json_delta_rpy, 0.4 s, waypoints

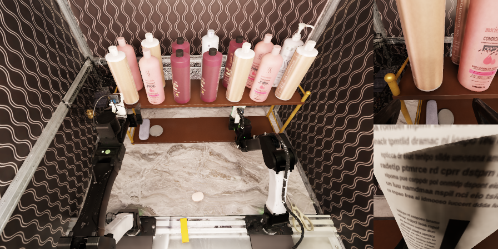R 572 -237 113, 98 2 -19, 2 -100 0, 49. L 380 301 405, 99 0 -10, 0 -100 0, 92. Camera -122 51 907, 63 1 -78, -1 -100 -2

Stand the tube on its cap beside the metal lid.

{"right": {"position": {"x": -23.8, "y": 157.8, "z": -3.5}, "rotation": {"roll": -0.3, "pitch": -0.2, "yaw": -9.8}, "grip": 0.47}, "left": {"position": {"x": 0.0, "y": -0.1, "z": 0.0}, "rotation": {"roll": 0.0, "pitch": 0.0, "yaw": -0.1}, "grip": 1.00}}
